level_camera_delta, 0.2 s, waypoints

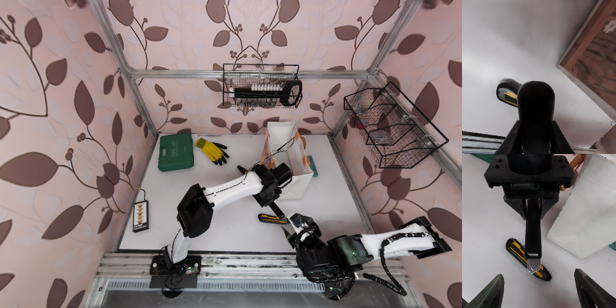R 227 727 245, -36 48 80, 80 -28 53, 70. L 157 768 359, 21 97 13, 81 -25 52, 28. Camera 891, 0 78 62, 100 1 0

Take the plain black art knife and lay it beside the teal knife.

R500500500500500500501 L503493500502499498472
